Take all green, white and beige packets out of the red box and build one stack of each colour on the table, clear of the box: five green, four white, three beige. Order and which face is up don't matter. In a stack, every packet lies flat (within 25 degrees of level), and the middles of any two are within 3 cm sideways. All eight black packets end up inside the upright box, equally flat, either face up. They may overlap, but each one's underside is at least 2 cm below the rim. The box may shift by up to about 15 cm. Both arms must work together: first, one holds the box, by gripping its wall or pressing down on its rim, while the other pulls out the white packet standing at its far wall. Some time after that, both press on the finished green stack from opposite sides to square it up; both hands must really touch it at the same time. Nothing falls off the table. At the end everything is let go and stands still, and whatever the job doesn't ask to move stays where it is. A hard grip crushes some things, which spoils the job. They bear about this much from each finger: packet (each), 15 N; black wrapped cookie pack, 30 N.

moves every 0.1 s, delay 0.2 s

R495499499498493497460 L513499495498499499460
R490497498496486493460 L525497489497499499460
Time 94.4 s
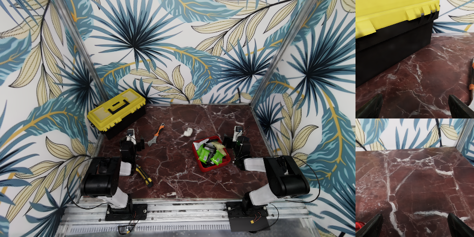C551 R588704382508541591600499492086 L433704375485536592599509512087

R485495498494479490463 L535495485496498498460
R484491499494476489483 L533493482496495498475
R482489499494474488492 L528497481494492498485
R480493497493473488500 L526500481493491499500
R479496495491473488500 L525498483494491499500
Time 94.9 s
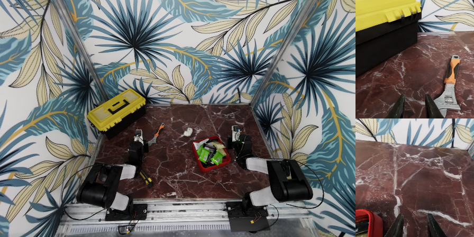C551 R585703382496546589599490509030 L447702372489539592599509508024

R479497494491473488500 L525494484495490498500
R480497493491473488500 L524493484495490498500
R480496492491473488500 L524493484495490498500
R481496491491472488500 L524494483495490498500
R481496490491472488500 L524494482495490499500
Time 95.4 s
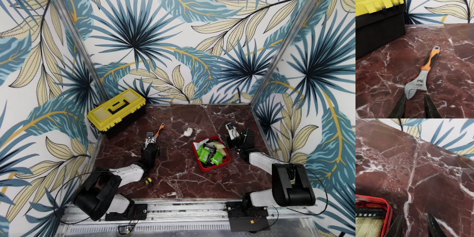C551 R579701381478555580589478540030 L463702365488546588599508510023

R482498489491472488500 L524495482494490499500
R481502487490473488500 L524498482494490500500
R482505486488473488500 L523501482493490501500
R481506485487473488500 L523502481493490502500
R481505485488473489500 L523500481494491502500
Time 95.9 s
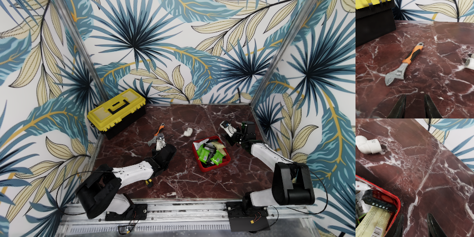C551 R574697381464565567568469566030 L479698360486552585599504513023

R479504483488472489500 L522499481494491502500
R478505482487471489500 L522498480494491502500
R479504482487472489500 L522498480495491502500
R480504481487472489500 L522498480495492503500
R481505479486472489500 L520498480495492503500
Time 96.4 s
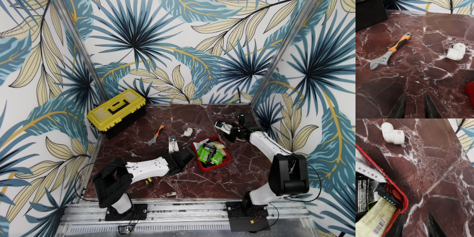C551 R569695381459577549540467586030 L495697353484559579598503517023

R481505478486472489500 L520498481495492504500
R483506478486473489500 L521497481495493504500
R485506477486474488500 L521497481495493504500
R487506477486474487500 L521498480495494504500
R488507477486474487500 L521501480494494504500
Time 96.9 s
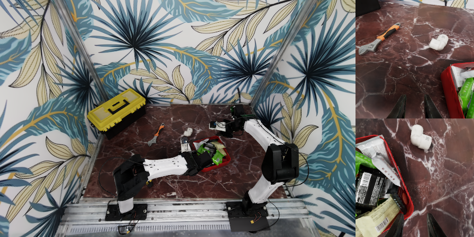C551 R562694380458586528506472596030 L511695347482564575597501522023

R489507477485474486500 L522504479493494505500
R494507477487481489500 L509505485495495506500
R490508476488483490500 L506508486495496506500
R488509475488484490500 L503508486495496506500
R484507479488484491500 L510507488495497505500
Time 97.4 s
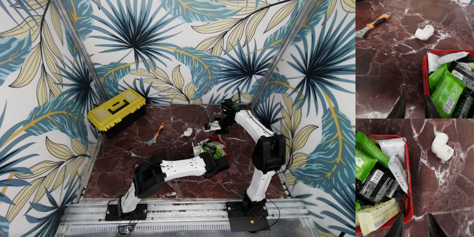C551 R557694380465593510475480595030 L525695342481568570596499527023

R489507481490488493500 L505506489496498505500
R493508481490490493500 L501507490497498506500
R495507481490492493500 L498506492497498506500
R493507483491492494500 L501506493498498505500
R493508483491492494500 L501506492498499505500
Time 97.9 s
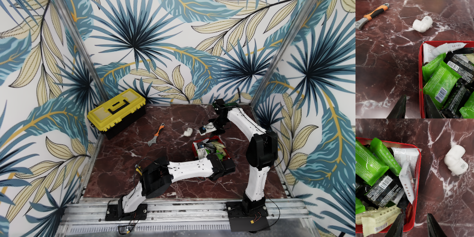C551 R551696377472596501460487591030 L531697339480571567596500529023

R495507483491493495500 L500506492498499506500
R495506484491493495500 L500505493498499506500
R495506484491493495500 L499505494498499506500
R496506484491494495500 L497505494498499506500
R498505484492495495500 L495504495498499506500
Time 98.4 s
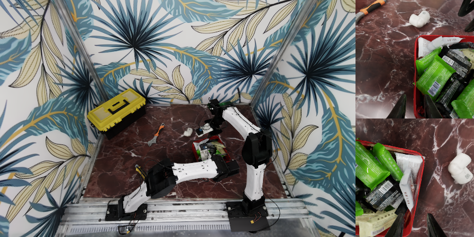C551 R548697377476597497452491587030 L535698337480573566595500530023

R501504484492497496500 L493503496499499506500
R503503485493498497500 L492503496499500506500
R503503486493498497500 L492503497499500506500
R503503486493498497500 L492503497499500506500
R503503486493498497500 L492502497499500506500
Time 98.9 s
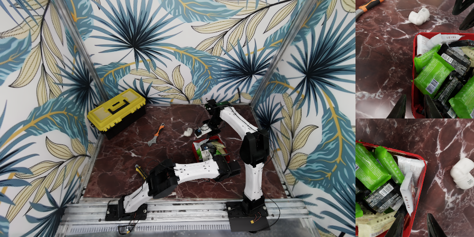C551 R546698376478597495449493586030 L536699337479573565595500531023

R502503488494498498500 L493502497499500505500
R501502491495499498500 L495501498500500504500
R500500494 L498500499
R500500497
hold
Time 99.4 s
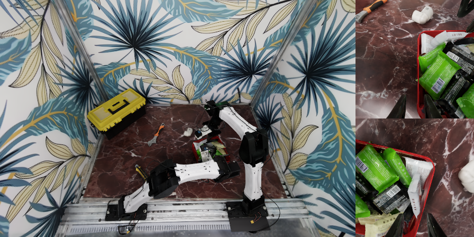C551 R547698373480597489448499585030 L534700335476573564595505531023

hold
hold
hold
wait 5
R497499500504500507500 L500501501
R493499500507500513500 L501503501
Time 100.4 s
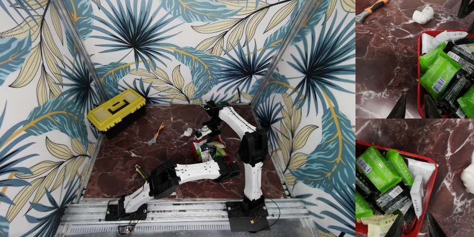C551 R547698372481597488447500585030 L534700335475573564595505531023

R493497500507500514500 L501504500
R488486505512499519500 L501506500
R487482510515499523500 L501507500
R489487508512499520500 L501509499
R490491509510499515500 L501510499
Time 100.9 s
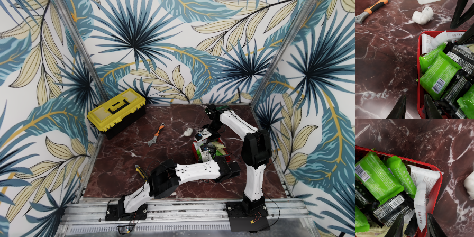C551 R546702370475596488447496585030 L534700336475573564595505531023

R490492510508499510500 L500511499
R493495507506500507500 L500511499
R495495505505500506500 L500511498
R496496503504500505500 L500510498
R497496503504500505500 L499510498
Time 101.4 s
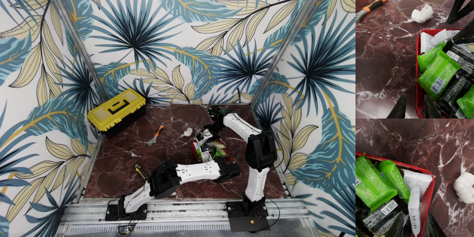C551 R544703371462593495448484584030 L535701336476573564595504531023

R497496503504500505500 L499511498
R497496503504500505500 L499512499
R497495503504500505500 L500512499
R497495503504500505500 L500513499
R497495503503500505500 L499513499
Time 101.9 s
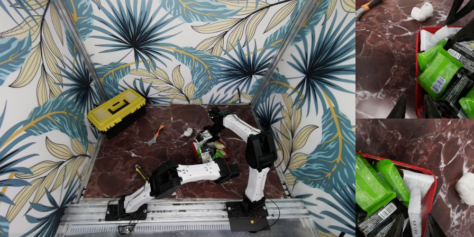C551 R544705371462592495448483584030 L535703335476573564595504531023

R497497503503500504500 L499512499
R497499503503500504500 L499512499
R498500502503500504500 L499510499
R498502502503500504500 L499511499
R498502503503500504500 L499511499
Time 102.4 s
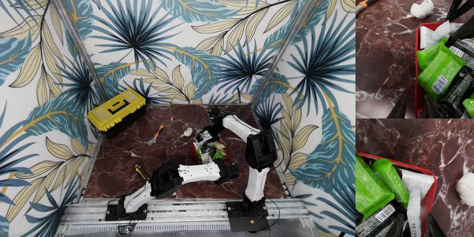C551 R543707371462592496448482584030 L535705335475573564595504531023

R497500503503500504500 L499512499
R497498503503500504500 L498513499
R497497503502500504500 L498513499
R498497502502500504500 L499513499
R498496502502500504495 L499510499500500500495
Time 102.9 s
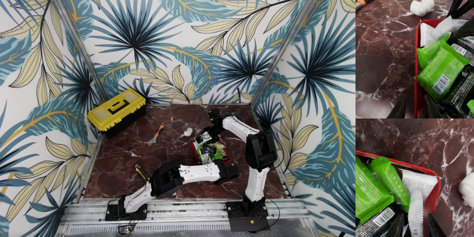C551 R543709371461592497448481584030 L535708335475573564595505531023

R498497502502500504495 L499508499500500500495
R498496502502500503495 L498506499500500500495
R499495502502500503495 L499505499500500500495
R500495502501500502495 L498505499500500501495
R501495501501500501495 L498505499500500501495
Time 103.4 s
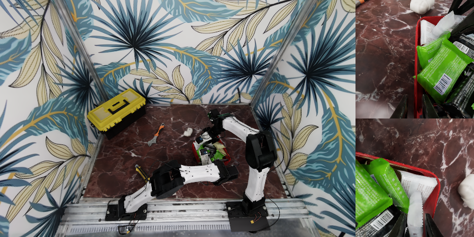C551 R543709371459591497449480583023 L535709335476573564595504531016

R501495501501500500495 L499505499500500501495
R500496500501500500495 L499504499499500501495
R500497500501500500495 L498504499499500501495
R500499500500500500495 L498504498498500501495
R500500500500500500495 L497504498
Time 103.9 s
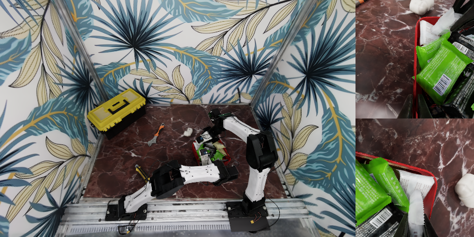C551 R543708372458591498449478583014 L535709336476572565595503531005

L498504498
L498504498
L498504498498500501508
L498504498
L498504498
